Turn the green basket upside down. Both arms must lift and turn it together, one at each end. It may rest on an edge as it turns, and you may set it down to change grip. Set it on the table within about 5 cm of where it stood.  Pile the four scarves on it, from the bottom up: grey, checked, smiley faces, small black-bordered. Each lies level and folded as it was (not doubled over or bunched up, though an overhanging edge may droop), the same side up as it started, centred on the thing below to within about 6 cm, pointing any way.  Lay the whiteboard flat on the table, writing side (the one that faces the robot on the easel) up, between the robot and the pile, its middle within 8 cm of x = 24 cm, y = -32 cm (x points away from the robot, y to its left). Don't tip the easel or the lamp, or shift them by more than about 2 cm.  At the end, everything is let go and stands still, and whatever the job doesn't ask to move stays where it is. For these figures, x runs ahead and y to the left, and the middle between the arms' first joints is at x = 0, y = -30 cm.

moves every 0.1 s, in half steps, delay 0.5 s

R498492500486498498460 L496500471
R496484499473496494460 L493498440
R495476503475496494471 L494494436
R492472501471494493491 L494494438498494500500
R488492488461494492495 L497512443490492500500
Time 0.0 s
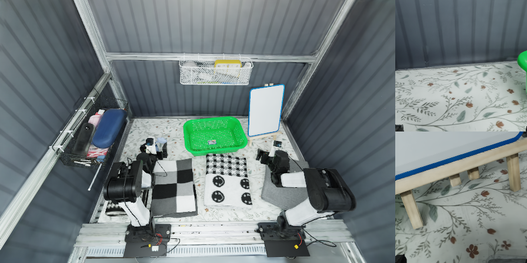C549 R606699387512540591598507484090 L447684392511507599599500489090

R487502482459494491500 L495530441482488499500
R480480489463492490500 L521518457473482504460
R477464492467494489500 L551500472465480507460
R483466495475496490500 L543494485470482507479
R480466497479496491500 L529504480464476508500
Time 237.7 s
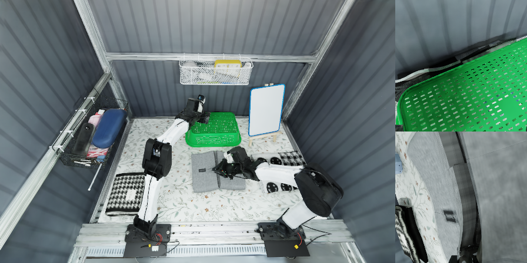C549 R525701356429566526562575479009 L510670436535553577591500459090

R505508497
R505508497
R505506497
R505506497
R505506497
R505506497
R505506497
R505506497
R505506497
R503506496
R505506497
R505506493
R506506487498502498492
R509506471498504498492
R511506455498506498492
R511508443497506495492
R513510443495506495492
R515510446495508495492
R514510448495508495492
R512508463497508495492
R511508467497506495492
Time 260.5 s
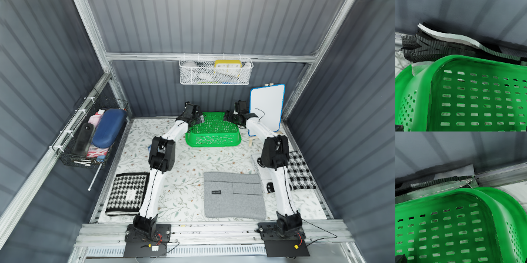C549 R560694450487568572595528491089 L500692446520563575594465504090

hold
hold
hold
hold
R498498502 L504502499
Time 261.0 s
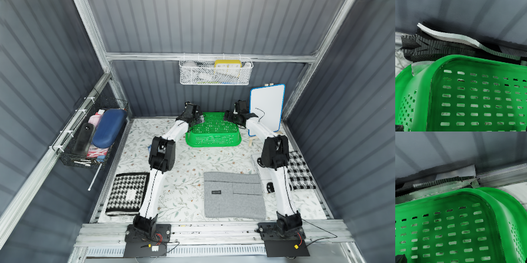C549 R560694450487568573595528491089 L500692446520563575594465504090

R496498501 L506502499
R492498501 L508502499
R489498502 L510502500
R489498502 L510502500
R489498502 L510502500
R489498502 L510502500
R489498502 L508502499
R489498502 L508502499
R491498503 L510500500
R492500501 L508500499
R494502501 L508498499
R492504499 L508496499
R492504499 L506496499
R492506499 L506496499
R492506499 L506496499
R494506499 L506496499
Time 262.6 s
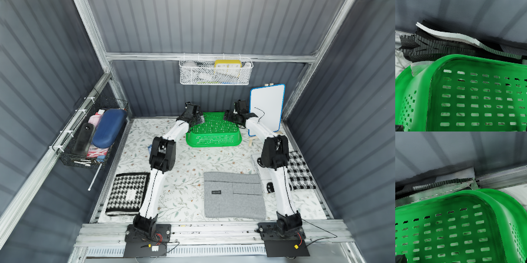C549 R560693451488567573596528490089 L500693446519564575594466505090

R494506499 L506496499
R494506499 L506498499
R494504499 L506498499
R494506499 L506498499
R494504499 L504496501
R494504499 L504498501
R494504499 L504498501
R494504499 L504498501
R496504499 L504498501
R494506499 L506498499
R492506499 L508498499
R490504500 L510498500
R488504500 L512498500
R486502498 L512496498
R485500496502500502500 L511492498502500498500
R482500489 L507492491
R480500483 L506492485
R477502476 L503494478
R475500468 L501492470
R472500461 L500494464
R472502457496496501500 L498494461
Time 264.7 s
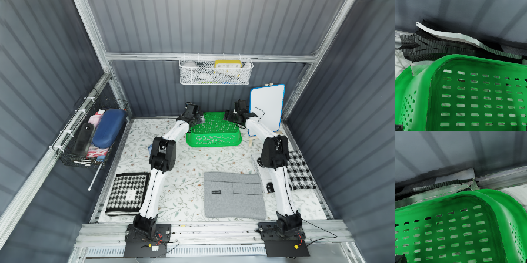C549 R560693451489567573595528489090 L500693446519564575594466505090

R474502461496494501500 L501492466
R474502461493494503500 L501490468
R474502461493494503500 L503490468
R474502459493494503500 L501490466
R474504459492494501500 L501492466494504499500
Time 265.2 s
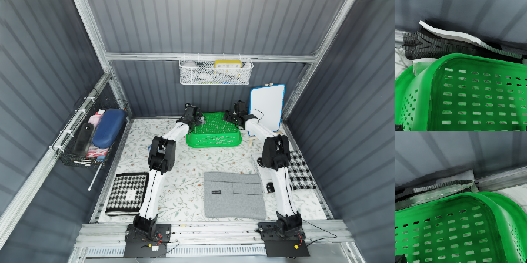C549 R559693449490564576595528489090 L500693444518562577594465505090

R474504459492494501500 L501492468494504499500
R475504464492494501500 L502490472494504499500
R477506466491494503500 L504490474494504499500
R476504470491494503500 L506490477
R476504470491494503500 L506490477
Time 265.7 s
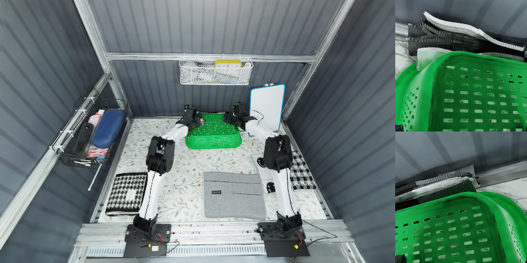C549 R559693446490564576595528489090 L499694441518562576594466505090

R476504470491494503500 L506490477
R478504470491494503500 L506490477
R480504475493494503500 L505490481
R481504481494494501500 L506490487
R483502489496494501500 L509490493
R485500494498494502500 L511492498
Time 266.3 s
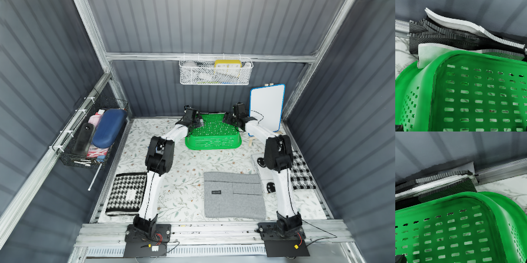C549 R559693445491565576595528488090 L498694440518562576594466506090

R486500496 L510492500
R486498498 L510492502
R486498498 L510492502
R486498498 L510492502
R488498498 L510492502
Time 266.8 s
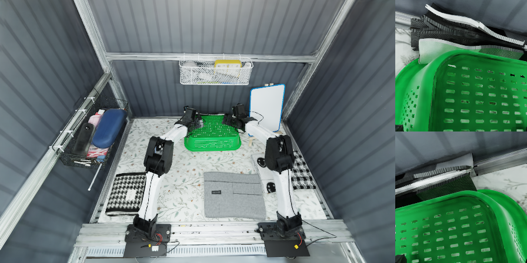C549 R558694442491567574596527488090 L498693438518565574594467506090

R488498498 L510494502
R486498498 L510494502
R488498498 L508494501
R488498498 L508494501
R488498498 L508494501
R487496494502496502500 L509492497
R487494492 L509490495505502497500
R487494482503496505500 L508490485505502497500
R487494478503496505500 L507490479507502497500
R486494473503496505500 L508490477507500497500
R485494477505498505500 L507490479507500497500
R485494479505498505500 L505490481507500497500
R485494479507498505500 L505490481507498497500
R485494479507498505500 L505490479507498497500
R485494479507498505500 L505490479507498497500
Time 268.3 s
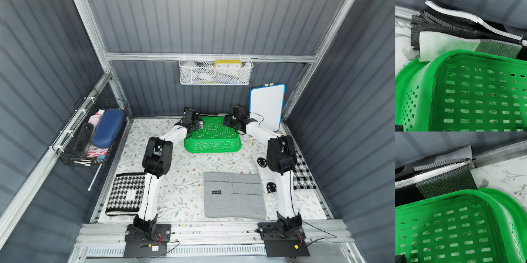C549 R558694438490568573596526488090 L498693434518565574594467506090

R485494479507498505500 L505490479507498497500
R485492481507498505500 L505490483507498497500
R485492490507500505500 L504490490507498497500
R485492494507500505500 L505492495507496497500
R485492496507500505500 L505492495507496497500
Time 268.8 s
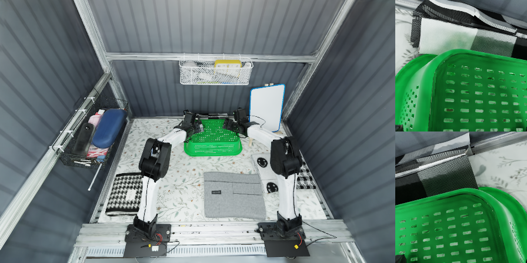C549 R558694431490569572596526488090 L498694427519565573594466505091

R485492492507498505500 L505492493507498497500
R485492496507498505500 L505492495506498499500
R485494496505498505500 L505492495506498499500
R485496496505498505500 L505494495506498499500
R484496497505498505500 L505494497506498499500
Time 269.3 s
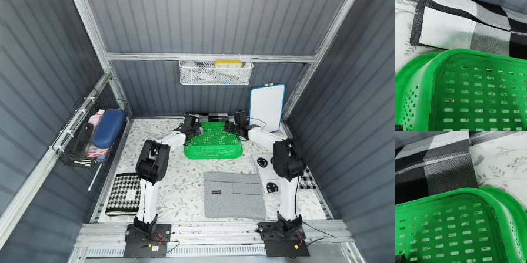C549 R558694427490569572596526488090 L498693423520565573594466505091

R486496500505498505500 L506494501
R487494506505498505500 L505494507505498497500
R487494506505498505500 L505494507505498497500
R487494506505498505500 L505494507505498497500
R487496506505498505500 L505494507505498497500
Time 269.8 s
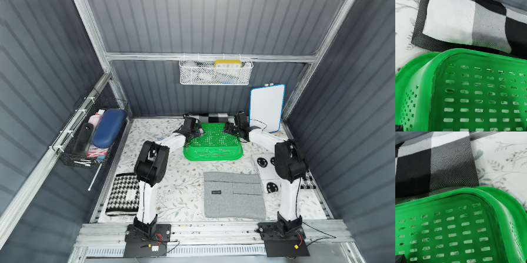C549 R558694424490569572596526488090 L498694420519565573594467505091

R487496506505498505500 L505494507505498497500
R487494506505498505500 L505494507505498497500
R487494506505498505500 L505494507505498497500
R487496506506498503500 L505494507505498497500
R487496506505498505500 L505494507505498497500
R487496506505498505500 L505494507505498497500
R487496506505498505500 L505494507505498497500
R487494506505498505500 L505494507505498497500
R486494502507498505500 L505492505507498497500
R486492498507498505500 L506492501507498497500
R488492488507498505500 L507492491507498497500
R489492482507500505500 L508492485507498497500
R489494478507500505500 L509492481507496497500
R489494478507500505500 L509492481507496497500
R489494480507498505500 L509492481507496497500
R489494480507498505500 L509492481507498497500
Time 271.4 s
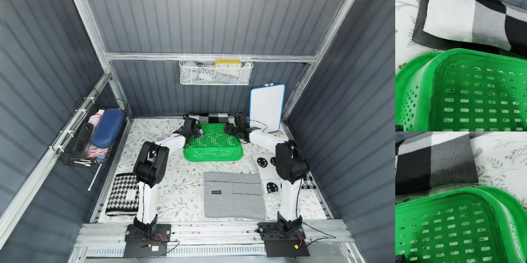C549 R558694422490569572596526489090 L498694418519565573594467505091

R489494478507498505500 L509492481507498497500
R489494478507498505500 L509492481507498497500
R489494478507498505500 L509492481507498497500
R489494480507498505500 L509492481507498497500
R489494480507498505500 L509492481507498497500
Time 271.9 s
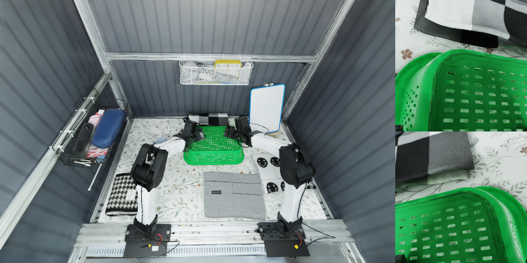C549 R558694416490569572596526488090 L498694413519566573594467505091

R489494482507498505500 L509494483507498495500
R487494490507498505500 L509494491507498495500
R487494494507498505500 L509492495507498495500
R488494496507498505500 L510492500507498497500
R489496492505498505500 L511492496507498497500
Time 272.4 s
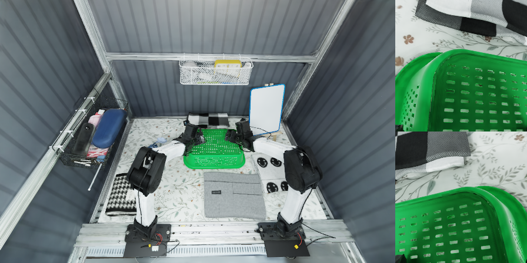C549 R559694409490569572596526488090 L499694406518566573594467505091

R489494494505498505500 L509492497507498497500
R486496496505496505500 L509494497507498495500
R487496494505496505500 L509494497505500497500
R486496498505496505500 L510494502505500497500
R486496502505496505500 L509494506505500497500
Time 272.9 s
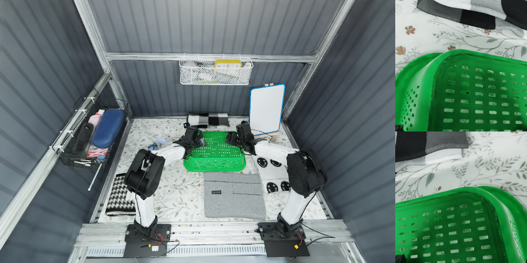C549 R559694405491568572596526488090 L499694402518566573594468506091

R485496508505496505500 L509494507507500495500
R485496508505496505500 L509494507507500495500
R485496508505496505500 L509494507505500497500
R487496508505496505500 L509494509505500497500
R487496508505496505500 L509494509505500497500
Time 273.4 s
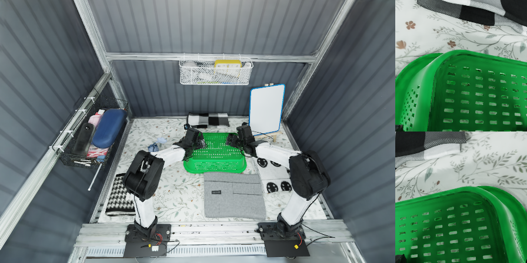C549 R560694402491569572596526488090 L500694400518566573594468506091

R487496508505496505500 L509494509505500497500
R487496508505496505500 L509494509505500497500
R487496508505496505500 L509494509505500497500
R487496508505496505500 L509494509505500497500
R487496508505496505500 L509494509505500497500
R487496508505496505500 L509494509505500497500
R482498509505498505500 L505494509505500497500
R478498509505498505500 L500492510505500497500
R468496507505498505500 L488492510505498497500
R458498508505498505500 L478492509505498497500
R448498508505496507500 L470492511507498497500
R444498511503496507500 L463492514507498497500
R443498515503496507500 L463492516507498495500
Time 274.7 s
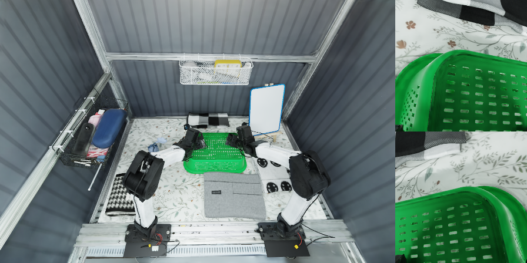C549 R559694402492568572596525487090 L499694400518565574594468506091

R442498521505496507500 L465492519507498495500
R444498523505498507500 L465492519507498495500
R446498524505498507500 L467492517507500495500
R446498524505498507500 L467492517505500495500
R446498524507498507500 L467492515505500495500
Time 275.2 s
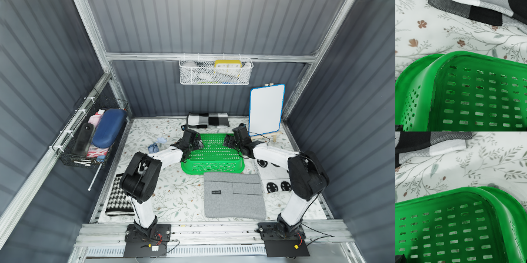C549 R554694400492569572596524487090 L494694399516566574594468508091

R446498524507498507500 L468492513505500495500
R446498522507498507500 L466492511505500495500
R450498522509498507500 L472492510505502495500
R454496523509498507500 L478492511505502495500
R470496526509498507500 L482492509505504495500
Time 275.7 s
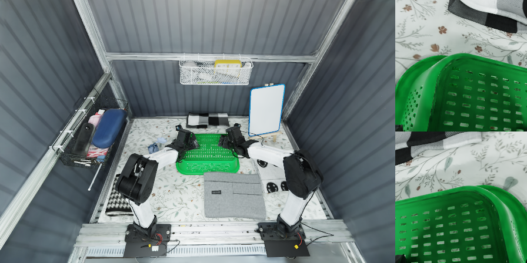C549 R548694399492569572596524488090 L488694399513565575594468511091

R481496529509496507500 L484492512505504495500
R491494529509496507500 L484492512505504495500
R501494531509496507500 L478492513505502497500
R507494532509496507500 L473490514505500497500
R513494530507498507500 L467490515505498497500
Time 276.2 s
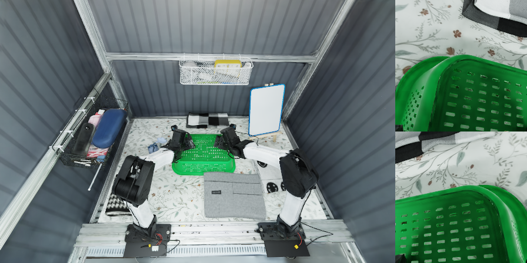C549 R542694398491569572596524488090 L482694398512565575594468513091

R516484525505498505500 L469492515504496499500
R519472519502500502500 L469494515504496499500
R521456522 L469496515504494501500
R522442526506502503500 L471496516504494501500
R521432534512504504500 L469496515506492503500
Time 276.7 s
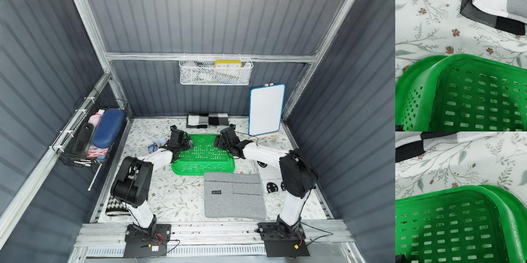C549 R542694398491569571596525489090 L482693398515565574594466510091

R522426542515506504500 L467494517506492503500
R520420550519508505500 L469494517506492503500
R524418554523510506500 L471494516506492503500
R527420557526512504500 L476496510503492505500
R534422556526514502500 L483498507503492507500
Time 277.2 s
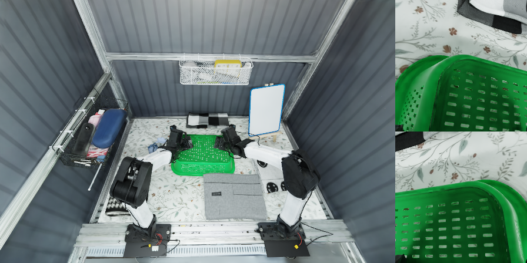C549 R542694395488574567597524491090 L482693398518565574593464509091

R535422558526514500500 L485502504501494506500
R537420559526516500500 L485502504501494506500
R537426559526516500500 L488502502499494504500
R539432559526516500500 L489502502499494504500
R542438557525518498500 L490504500
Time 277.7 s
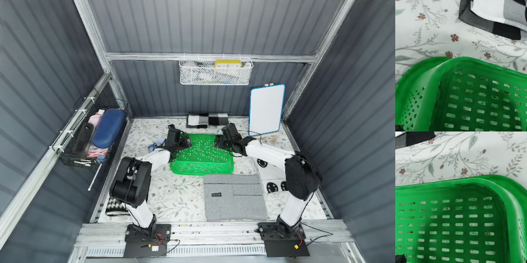C549 R540690394484575564596527493090 L480692399518563575592463509091

R545442558525518496500 L492504501
R561448560524524492500 L490506498
R573456562524526490500 L490508498
R570462556522526489500 L490508498
R564472545518524487500 L492508499
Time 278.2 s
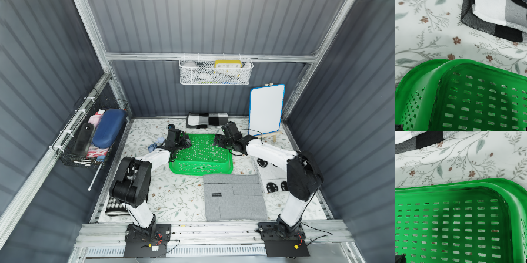C549 R536686394478574564595531498090 L480692400517562576593464509091

R546484530512518488500 L492508497
R528494515508512489500 L494506497
R519500507503508492500 L494506497
R512504502501506494500 L496504499
R506506499
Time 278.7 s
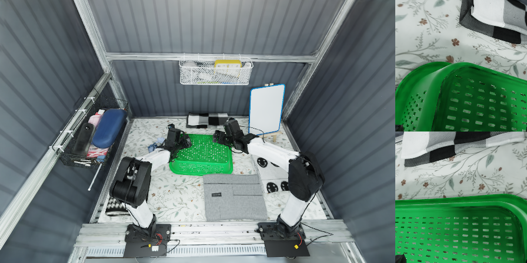C549 R539681399479568570594533496090 L480692400517562577593464509091

R502506498
R500506498
R500506498
R498506498
R498506498
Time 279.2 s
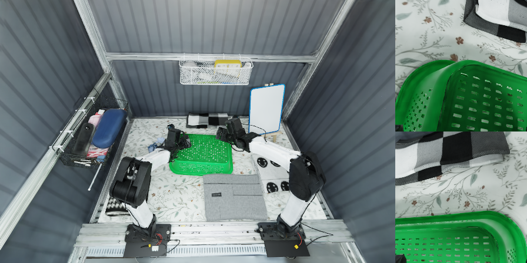C549 R543679402486566574595529492090 L479692399515563576593465510091

R498506498
R500506498
R498506498
R498506498
R495508503494506509492
R494510509491512519492
R490512523487520530483
R486518534484526538483
R487530543481530542483
R489534543479532543483
R487534541479532545483
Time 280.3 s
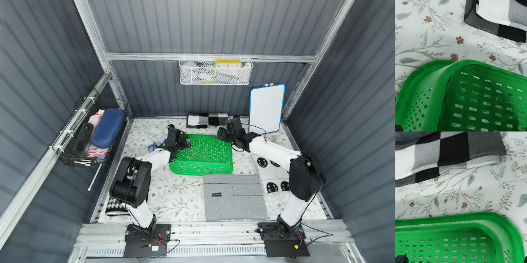C549 R543679402487566574595530490085 L479692399515563576593465510091

R487530541479532545483
R487530541479534545490
R487530541479534545500
R487532541479534545500
R488534539477532545500
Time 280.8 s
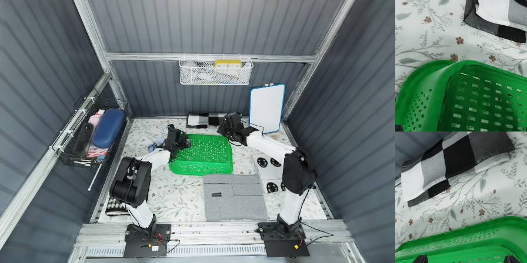C549 R541678409483567572583549474054 L479692399515563576593465510091

R488536539477532545500
R488536539477534545500
R487544543477530541500
R485550544478528539500
R482566548478524535500
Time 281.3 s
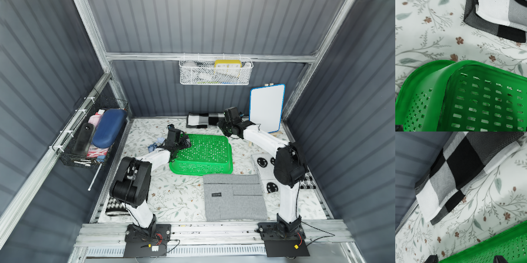C549 R538679420479568570556567452041 L479692399515563576593465510090

R480578549477522531500
R477584553477520529500
R478582551478518525500
R487568532481512517500
R492562525484510514500
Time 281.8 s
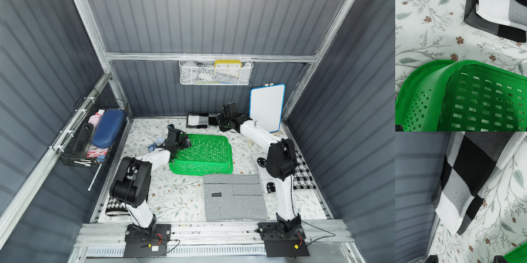C549 R535681430474567569528574438041 L479692399515563576593465510090

R495556521486508512500
R492554525490506511500
R498556514489504506500
R499560508489502502500
R499558506492502501500
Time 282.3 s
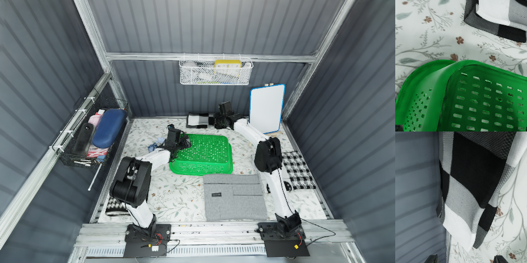C549 R531690439471569566511571431041 L479692399515563576593465510090

R498552510494500499500
R500552510
R500548510
R501550508
R500548510
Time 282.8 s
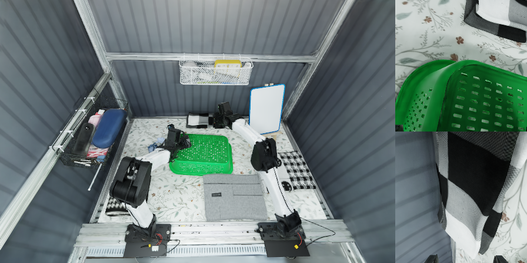C549 R529693443470568566506571430041 L479692399515563576593465510090

R501548508
R502546502494500499500
R504544499492500497500
R504542499492500497500
R504542501492500499500
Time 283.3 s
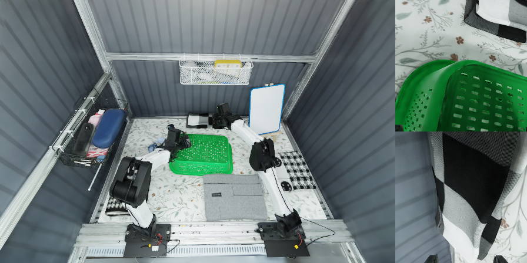C549 R529696445470568567505571430041 L479692399515563576593465510090

R504542501492500499500
R504540499494500499500
R503526496
R501510496
hold
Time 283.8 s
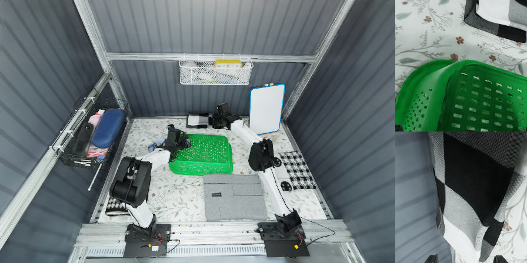C549 R529696446470568567505571430041 L479692399515563576593465510090

R498496502
R498492502
R497490504
R498490502
R498488502
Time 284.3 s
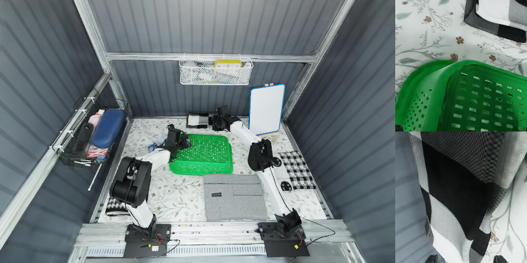C549 R529702445471571564506569427041 L479692399515563576593465510090

R500488500
R500488500
R500490500
R500488500
R500488500
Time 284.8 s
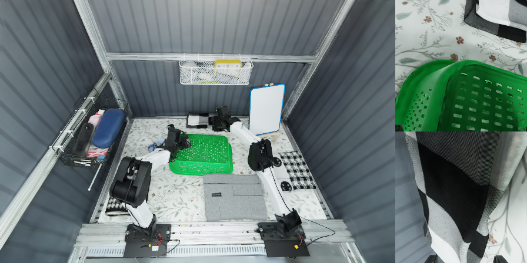C549 R529703445470570564506569428041 L479692399515563576593465510090

R499508508
R499526516
R499536522
R498548528504500501500
R500568522
R503578517499500496500
R503568519501500496492
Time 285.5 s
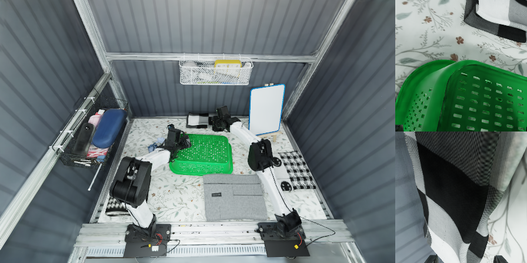C549 R529703445470570565505569428041 L479692399515563576593465510090

R500550524505498497492
R500536524
R502534523505498497495
R505542517503498496495
R507548509499498494500
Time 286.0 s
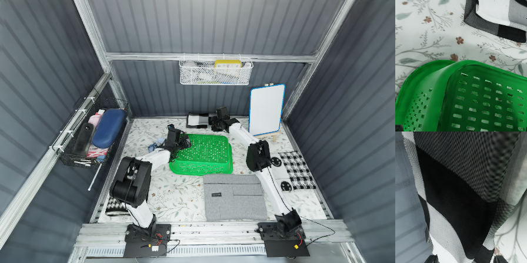C549 R528708449470568566505571429037 L479692400515563576593465510090

R508560501495498493494
R506560501495498493494
R506556501495498493500
R506556501497498493500
R506552499497498493500
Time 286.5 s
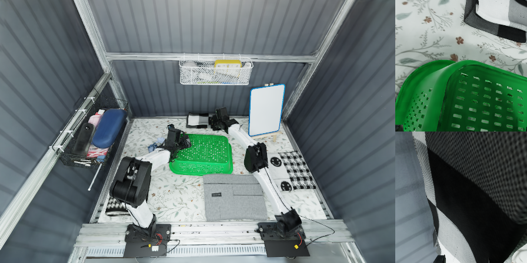C549 R528707453468564570503575434029 L479692400515563576593465510090

R506548499497498493500
R506534499497498493500
R506526499497498493500
R506526499497498493500
R506528499
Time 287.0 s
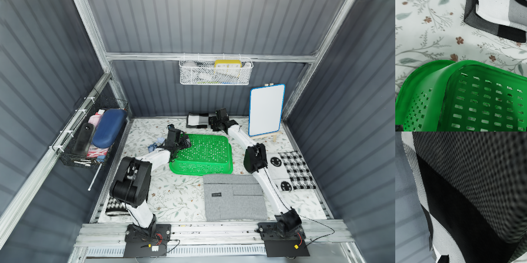C549 R528711453469564570503574433024 L479692400515563576593465510090

R507528497
R507526495
R507524495494502497500
R507524495494502497500
R505524495
